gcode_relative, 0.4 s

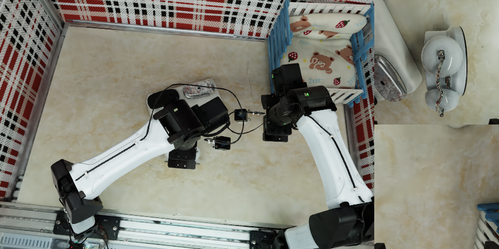R 340 -214 173, 18 4 -98, 98 7 18, 76. L 238 25 197, 12 1 -99, -99 0 -12, 86. Camera 36 7 919, 34 2 -94, 10 -100 2

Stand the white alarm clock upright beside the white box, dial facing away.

T1 G91 G1 X0.0 Y0.0 Z0.0 A0.0 B0.0 C0.0 S77.1
T2 G91 G1 X0.6 Y0.2 Z0.1 A0.0 B0.0 C0.0 S86.4
